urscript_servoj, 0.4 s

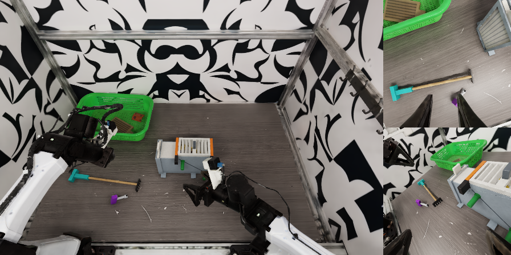R joints 41 42 22 1 -12 19, 203 -79 191, 56 76 -32, 67 -64 -36, 89. L joints -12 74 73 -62 1 11, 291 233 207, 42 -12 -90, -39 -92 -5, 30. Camera -108 -57 884, 62 -1 -79, -1 -100 1
servoj([0.7203, 0.7376, 0.3890, 0.0248, -0.2034, 0.3255]) # right
rq_move(2) # right
servoj([-0.2177, 1.2875, 1.2728, -1.0748, 0.0259, 0.1957]) # left
rq_move(170) # left

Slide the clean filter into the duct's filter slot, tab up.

rq_move(0) # right
servoj([-0.1828, 1.2586, 1.2505, -1.1154, 0.0976, 0.2512]) # left
